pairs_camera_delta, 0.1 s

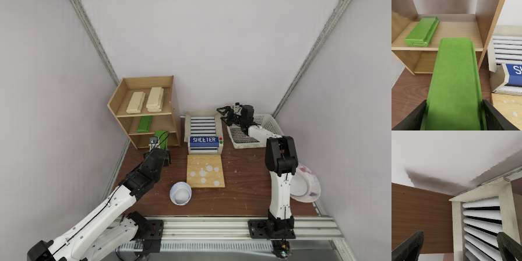R 166 -109 885, -74 -33 59, 39 50 77, 90. L -183 105 670, -12 -36 92, 99 -7 10, 71. Camera 795, -1 -64 -77

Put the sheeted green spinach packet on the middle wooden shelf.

R: position x=+0 y=+0 z=+0 grip=+1 | L: position x=-6 y=-11 z=-1 rotation rx=+1.4 ry=+3.5 rz=+1.7 grip=-7
